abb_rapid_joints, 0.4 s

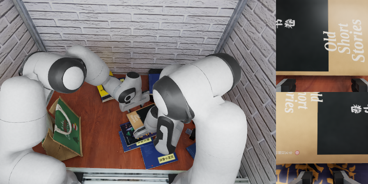R joints 52 21 -26 -165 -35 196 79, 286 -122 32, 14 7 -99, 48 -88 0, 26. L joints -13 37 -22 -121 16 151 151, 443 -40 35, -10 -5 -99, -47 88 0, 75. Camera -115 -40 891, 63 -1 -78, 1 -100 3
T_ROB_R: MoveAbsJ [51.6,20.7,-26.4,-165.4,-35.4,195.8,79.2], vmax, fine, tool0;
T_ROB_R: g_MoveTo 26.2;
T_ROB_L: MoveAbsJ [-12.9,36.9,-22.3,-120.7,16.0,151.2,151.1], vmax, fine, tool0;
T_ROB_L: g_MoveTo 75.3;

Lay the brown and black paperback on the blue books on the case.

T_ROB_R: MoveAbsJ [51.3,19.7,-26.4,-165.8,-35.6,195.3,79.2], vmax, fine, tool0;
T_ROB_R: g_MoveTo 25.8;
T_ROB_L: MoveAbsJ [-13.0,36.4,-22.2,-121.1,16.1,151.1,150.9], vmax, fine, tool0;
T_ROB_L: g_MoveTo 77.4;
